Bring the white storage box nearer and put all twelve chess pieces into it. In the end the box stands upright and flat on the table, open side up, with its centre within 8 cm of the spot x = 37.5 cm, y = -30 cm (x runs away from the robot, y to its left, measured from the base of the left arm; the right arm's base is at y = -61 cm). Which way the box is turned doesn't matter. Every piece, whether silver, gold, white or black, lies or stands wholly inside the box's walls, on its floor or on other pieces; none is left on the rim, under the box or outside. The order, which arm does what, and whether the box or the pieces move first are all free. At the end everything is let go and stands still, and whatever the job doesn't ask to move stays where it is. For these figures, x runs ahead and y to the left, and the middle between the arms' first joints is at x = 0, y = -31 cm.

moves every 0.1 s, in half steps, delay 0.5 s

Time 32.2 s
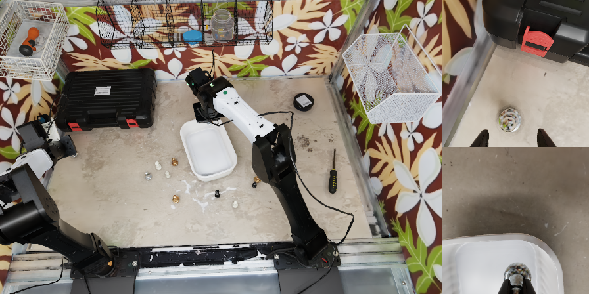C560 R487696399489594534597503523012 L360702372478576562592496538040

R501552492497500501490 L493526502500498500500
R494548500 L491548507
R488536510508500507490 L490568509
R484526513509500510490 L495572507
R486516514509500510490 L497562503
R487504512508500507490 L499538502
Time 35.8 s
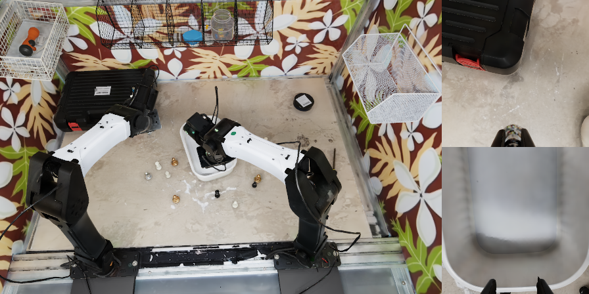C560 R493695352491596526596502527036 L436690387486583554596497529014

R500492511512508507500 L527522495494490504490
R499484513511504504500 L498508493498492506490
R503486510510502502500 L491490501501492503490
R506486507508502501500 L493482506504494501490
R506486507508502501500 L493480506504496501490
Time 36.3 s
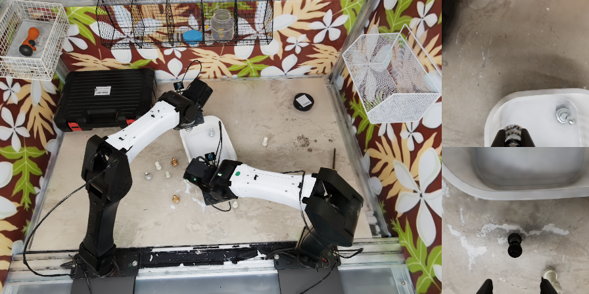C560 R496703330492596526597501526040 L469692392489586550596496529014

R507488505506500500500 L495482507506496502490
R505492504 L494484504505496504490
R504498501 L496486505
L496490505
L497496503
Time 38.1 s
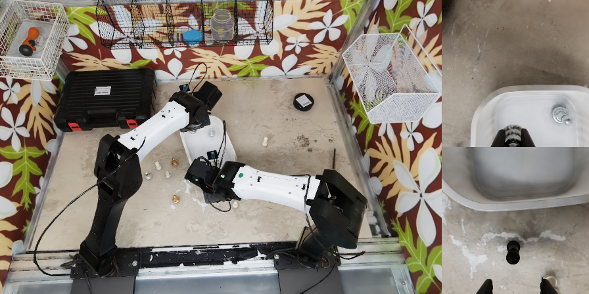C560 R496701332490594532597502523040 L471694391484586548594499533014

R485556522 L505546508504502495490
R484530520 L505526508504502495490
R487516517 L504514506
R489510511 L503508503
R495512509 L501510498
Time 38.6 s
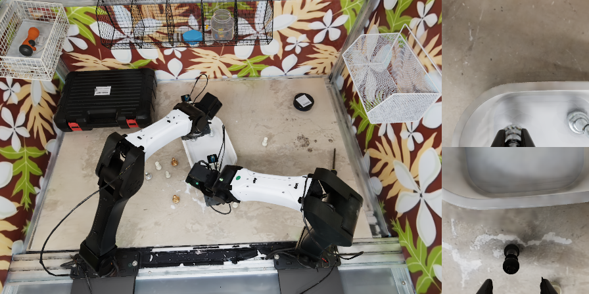C560 R497708331492595531597501524040 L470707390483587546594501533014

R498512506 L499512497
R498512506 L497512497
R499510504498502499461 L497510497498502499514
R499506502498502499461 L499508497498502499511
R497502501500500500484 L497506497498500499509
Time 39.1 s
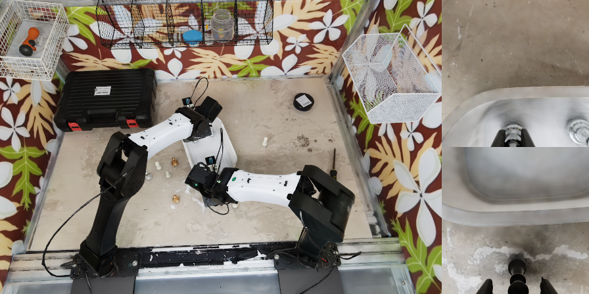C560 R495712333490594532597502524040 L471710392484586548594498533014

R497502501500500500488
R497500501500500500488
R498502499500500500488 L503498499
R498484499 L503480499
R497466501 L503462499
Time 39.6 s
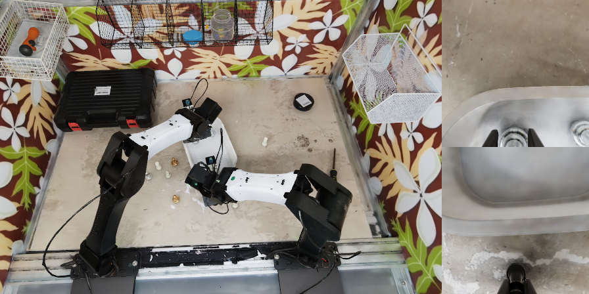C560 R495714334491594532597502524013 L470712391484586548594499533025

R499428502 L501428498
R499396502 L503394503
R515376523 L498378499503502499500
R531370542 L489378489
R548400581 L456410451494508500500
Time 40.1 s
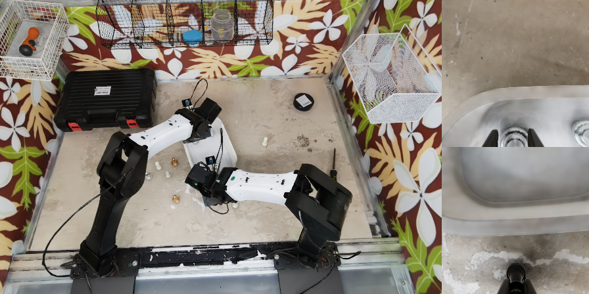C560 R495713334491594532597502524013 L470712391484587547594499533025

R554432604496498494490 L429430422492514499500
R540466620496494494490 L404446382489522496504
R518492627494490493490 L402454369488528491500
R488510626494486493490 L432468365490534488511
R467512626495484496490 L459482367490538488509
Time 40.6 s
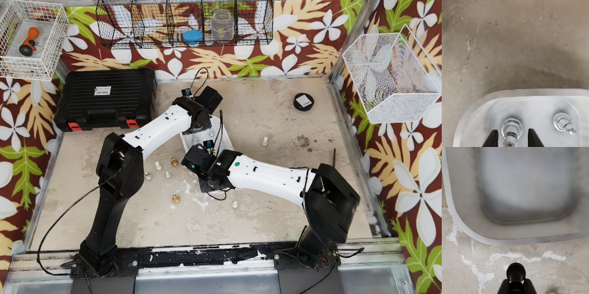C560 R494696341489594534598504521013 L471699392485587547595499532025

R450510614498486499490 L491510379492536488508
R446510602497488501490 L508532390491534490500
R462506560498492499490 L521536427495526492500
R476504529496494499490 L526528459499518491500
R494498500494496498490 L523506491504508491500
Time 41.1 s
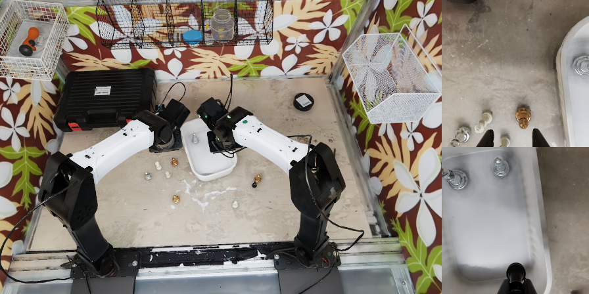C560 R499692371492594533598502517013 L450694366490593537598503520034

R498490495 L518490503507504492500
R498490493 L515482506507504492500
R498490493 L512482502507502494500
R498490495 L511484500506502496500
R500490496 L509484499504502495500
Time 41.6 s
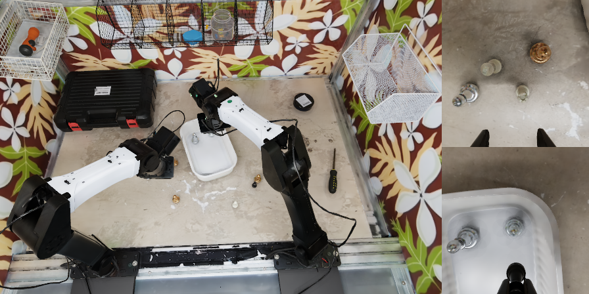C560 R491697389491594532598502521013 L448703347497596529600502504039

R500496496 L506486500504502495500
L504490500
L502494501
hold
hold
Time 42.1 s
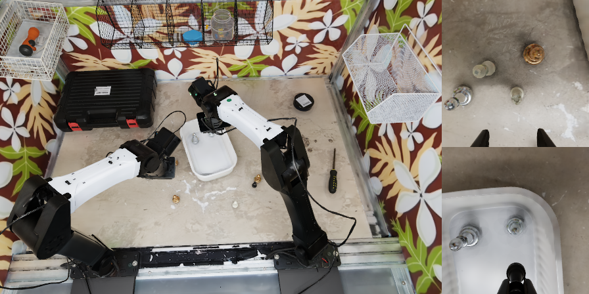C560 R491696389491595531598502522013 L449703347499595530600500503039

hold
R498510499
R498522499
R498548499 L500518506
R497568501 L498536512
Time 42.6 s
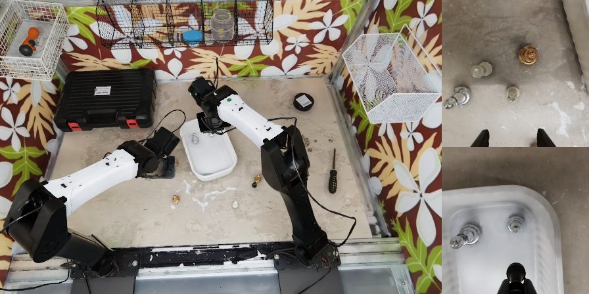C560 R491696388491595531597502522013 L450701347502595532600497503039

R494574504 L498562521
R491572512507500505490 L499582525
R488560515509500505490 L500580528
R489554513507500505490 L500564528
R489534513506500502490 L503534525
R492522510 L503518520
R495514509 L500512511
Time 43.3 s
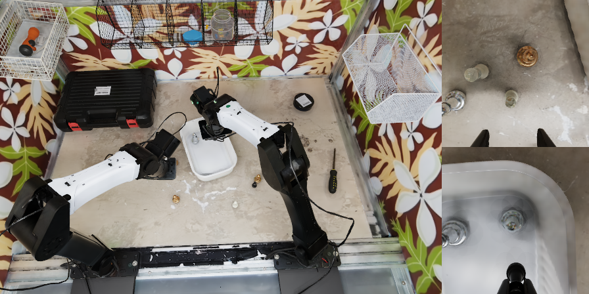C560 R492706386492596528597501522013 L450706348502595532600497502039

R496512505 L498514506
R497514503 L495514502
R497514503 L495516502
R499514502500500500514 L494514500497498503461
R501510498501500498512 L496508500499498504461
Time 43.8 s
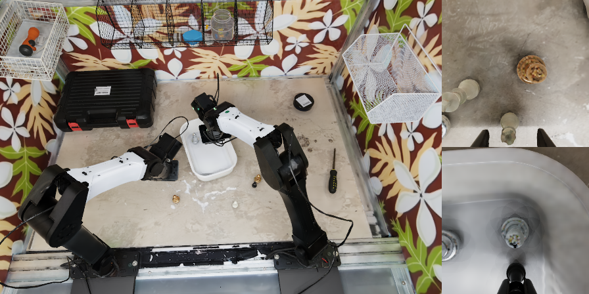C560 R491712387491595531597502522013 L451714351503595532600497501039

R501506498501500498510 L498502499499500502482
L498502499499500502491
L498502499499500502491
L500500500499500502491
R504482501 L498500499
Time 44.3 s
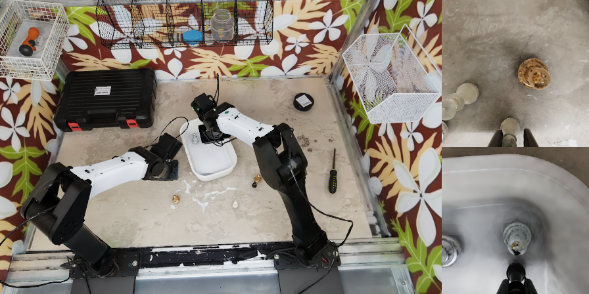C560 R491713388490594531597503522019 L450715351502595532600497502014

R502466501 L498500499
R502432501 L498484499
R500398500 L499466502
R505384498 L501430509
R516384487 L503398520
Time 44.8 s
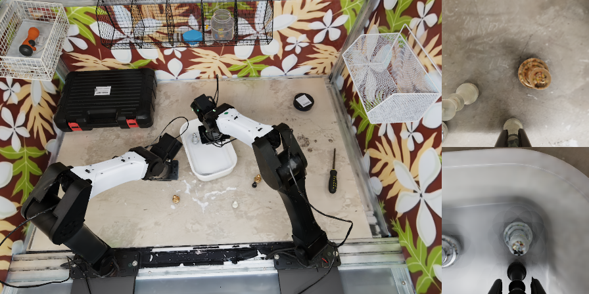C560 R490713388490594532597502523025 L450716351502595532600497502010

R552412453 L510382540
R581428428 L513378550
R612444393 L535410558
R615452383504500506500 L554452559
R601460380507500509500 L585494558492500505491
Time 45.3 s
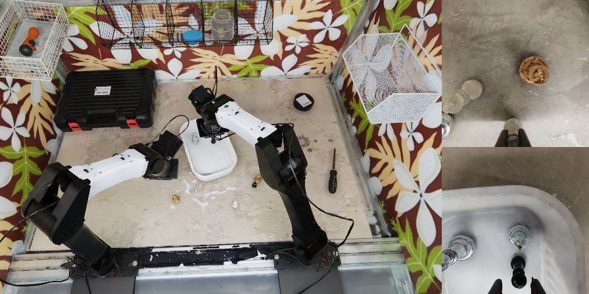C560 R490704389490594532597502522025 L450712352500596530600499502010

R579464382511500511500 L608502558492500503491
R547476381511500511509 L626500557
R527488373509500510509 L625496554
R500500370507502509511 L584500532500492500491
R489508367505506508506 L548506514499492502491
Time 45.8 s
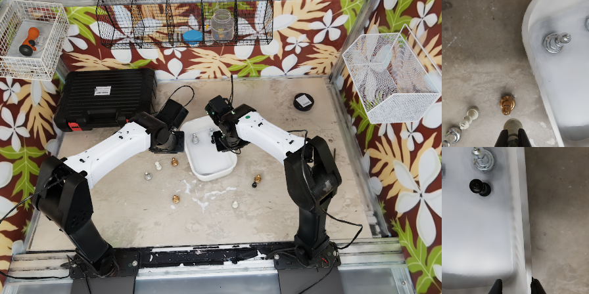C560 R508698369495596527597499523025 L458694367502594534600497502010

R473512380505510508500 L510502497499492504491
R468514394504516506500 L499492497501492503491
R476510433504520506500 L500486500502494501491
R490504464504522506500 L501486503
R504500491505520504500 L503486503
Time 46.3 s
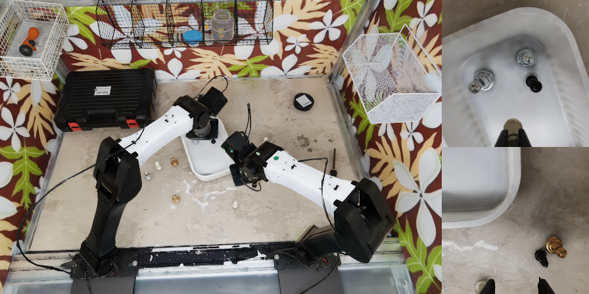C560 R517698340492595529596500528037 L483698380504595532600497499010

R507498503503516503500 L504490501
R505496504503510503500 L502492501
R505494504501508503500 L502496501
R507496503502506501500 L503498499
R507496503502506501500
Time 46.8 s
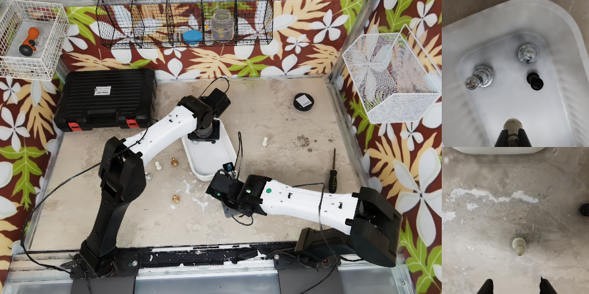C560 R510701322490595530596501529039 L483698379501595530600499501010

R507496503
R506496502
R504496501
R504494500
R503496499
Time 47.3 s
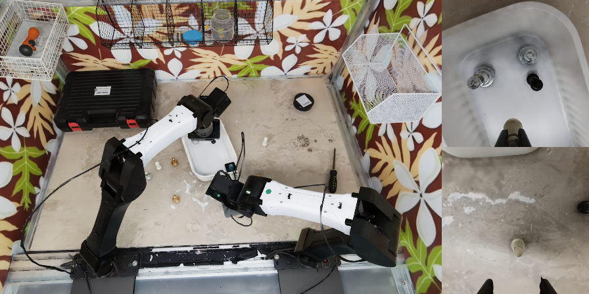C560 R510702322490594531597502525039 L483697379500595531600499503010

R503498499
hold
hold
hold
hold
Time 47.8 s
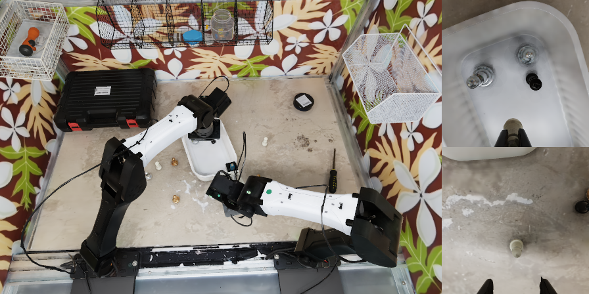C560 R511701322490594532597502523039 L483697379500595531600499503010

hold
L501512503
L501524503
R499516504 L501550503
R498534506 L498576499
R495556513 L498586499
R488570521 L501584503
R480562524 L503566508
R474550524503496508500 L503552508
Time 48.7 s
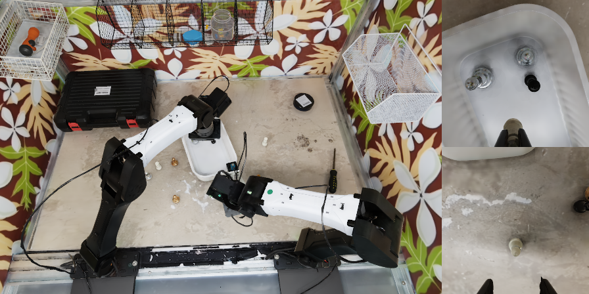C560 R511701322491594532597502523039 L484698379501595532600498503010

R469524518503494510500 L503532508
R473510513503494510500 L500518504
R478502507502496507500 L497514501
R483504504500496504500 L494514498
R487504501 L493514495
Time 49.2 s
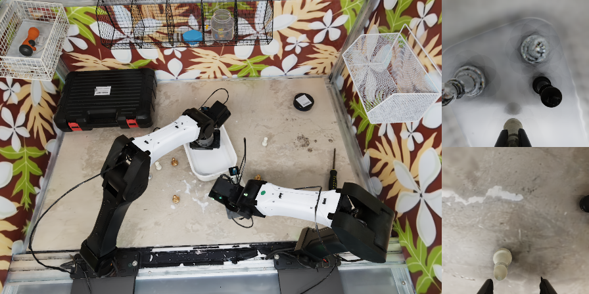C560 R514713324495595531598498521039 L483712378500595530600499503010

R489504502 L493514495
R489504500499496502462 L493510495499500502515
R492502499499498504462 L496506499500500500515
R494500498499498502484 L496504499500500500513
R496500499497498501491
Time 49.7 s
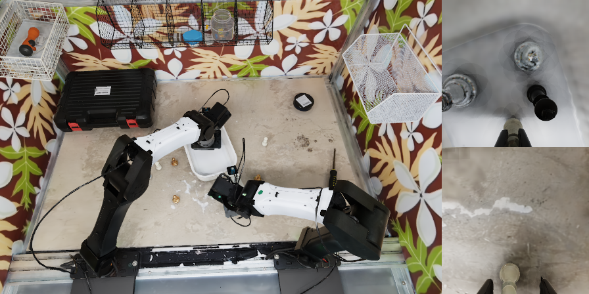C560 R511714326492594532598500522039 L484714380501595532600498503010

R499500497497500501491 L501494503
R501500498500500500491 L502494501
R504482506 L500478500
R511464515 L500460500
R531430548500498500491 L500426500
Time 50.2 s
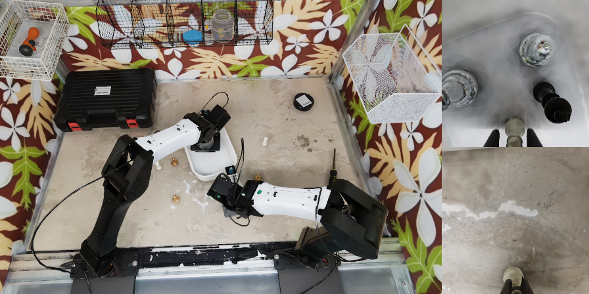C560 R510715326491594533597501523010 L483716379500595531600499503023

R543396578 L503390503
R542384608502492501491 L497374501
R533390615499486497491 L486376492
R506430614496480494491 L440408466
R481466611492478493491 L401430450
R442494606490478492491 L368450430500502500505
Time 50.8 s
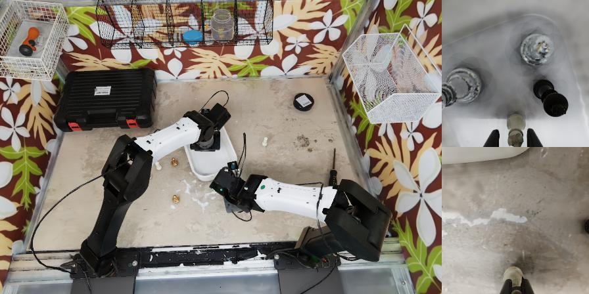C560 R513710331491594532598502521010 L483712379500595531600499503024

R416498609493482495491 L361458432504502495505
R394500603498486499491 L398468437507504492511
R390502591500490500491 L436474443508506490509
R418510552498492499491 L476498463508508490509
R446512524497494497491 L497520473505508491500
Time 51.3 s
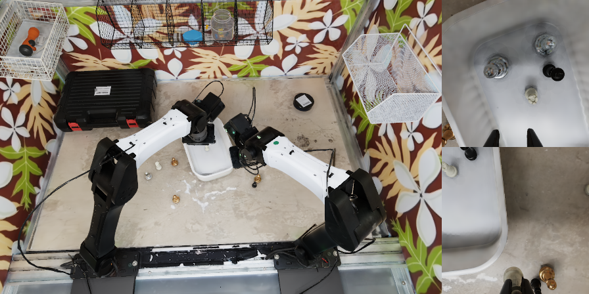C560 R515693358490594534598503522010 L475699374498596529600501503025

R480508501495498496491 L508528490505506491500
R493500497 L513524501505504491500
R495496496 L517504506506504489500
R495496496 L516494508506504489500
R495494496 L514490503504504491500
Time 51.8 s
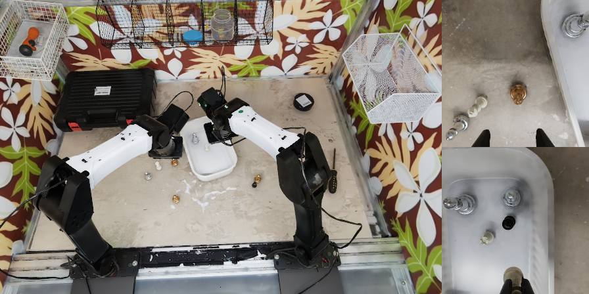C560 R495696379487594532596503529010 L454697361496596529600502505039

R494494498 L511490500502504494500
R494496498 L510490497502504494500
L509490499502504494500
L508490497
L505490498
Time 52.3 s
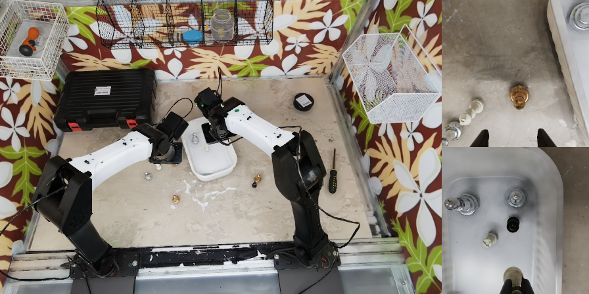C560 R494697379488595530595502530010 L453703360498595531600501504040

L504490500
L503494499
hold
hold
hold
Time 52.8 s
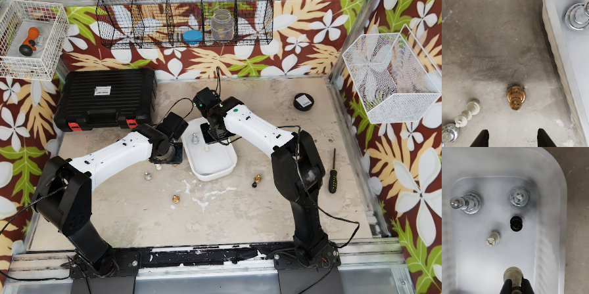C560 R494696379488595530595502530010 L454703360500595531600499503040

R501512503
R501524503
R501550503 L500516506
R504574501 L500530511
R504590501 L499552519
R500586506 L499570525
R496564509505500504491 L499574525
R496546511507500505491 L498570523
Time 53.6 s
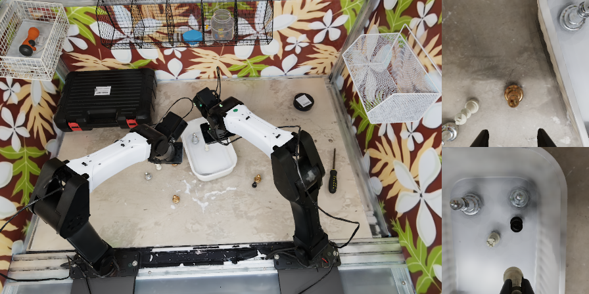C560 R493697379488595530595503530010 L455702360501595532600498502040

R496526511507500505491 L497546520
R498514510505500504491 L498528516
R502510505 L496522509
R504512501 L494522504495498502500
R506512500 L492524503494498504500
